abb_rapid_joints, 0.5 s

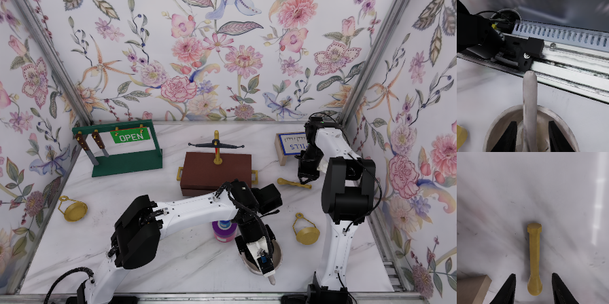R joints -4 121 99 -67 -2 98, 410 -327 60, 1 4 -100, -98 21 -1, 38. L joints -65 128 109 -65 37 97, 101 -153 94, -50 -34 -80, -32 93 -19, 33. Camera -144 -53 865, 64 0 -77, -1 -100 0
T_ROB_R: MoveAbsJ [-4.0,121.3,99.1,-67.1,-1.9,97.9], vmax, fine, tool0;
T_ROB_R: g_MoveTo 37.5;
T_ROB_L: MoveAbsJ [-65.2,127.7,109.3,-64.8,37.4,97.1], vmax, fine, tool0;
T_ROB_L: g_MoveTo 33.2;

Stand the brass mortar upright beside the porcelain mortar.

T_ROB_R: g_MoveTo 36.3;
T_ROB_L: MoveAbsJ [-60.5,119.6,110.0,-76.5,34.8,84.6], vmax, fine, tool0;
T_ROB_L: g_MoveTo 46.4;
